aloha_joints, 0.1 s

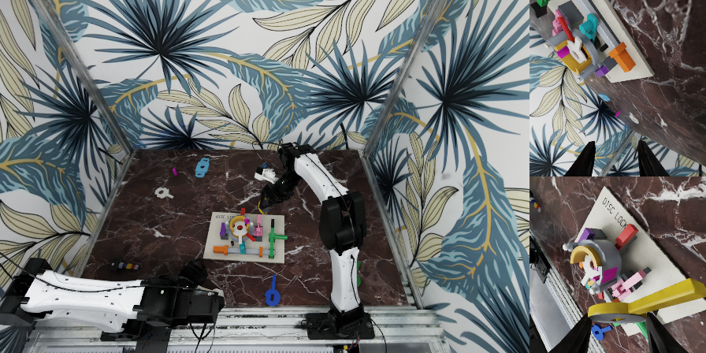R joints 18 120 109 -81 -34 -23, 350 -85 143, -21 54 -81, 57 -61 -55, 51. L joints -91 66 46 -65 -53 40, 136 124 154, 78 -6 -62, -46 61 -64, 38. Camera -113 -65 890, 62 -1 -79, -1 -100 1
[-1.581, 1.155, 0.797, -1.143, -0.924, 0.704, 0.41, 0.321, 2.102, 1.907, -1.406, -0.600, -0.393, 0.55]

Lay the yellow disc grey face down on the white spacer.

[-1.595, 1.217, 0.824, -1.159, -1.039, 0.790, 0.41, 0.392, 2.066, 1.920, -1.370, -0.744, -0.290, 0.42]
